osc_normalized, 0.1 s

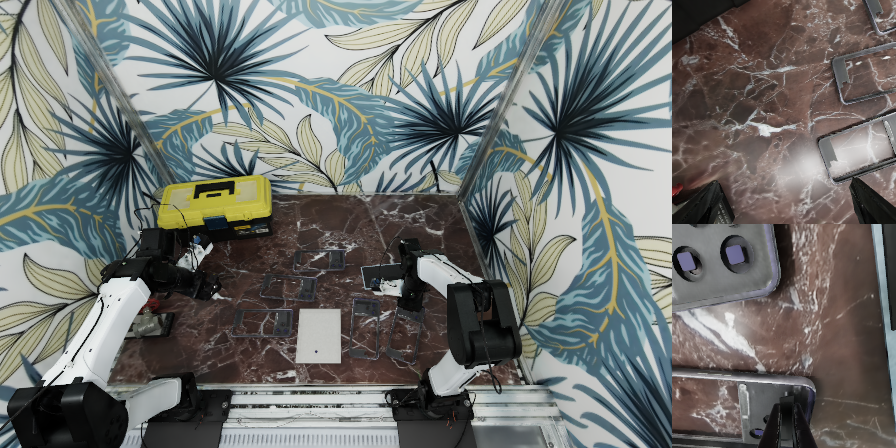R 258 -277 24, -1 -1 -100, 96 -29 -1, 8. L 268 294 157, 39 -15 -91, -34 -94 1, 93. Camera -110 -61 878, 62 -1 -78, -1 -100 0

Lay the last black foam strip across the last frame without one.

[0.000, 0.000, 0.000, 0.000, 0.000, 0.000, 0.90, 0.000, 0.000, 0.000, 0.000, 0.000, 0.000, -0.99]
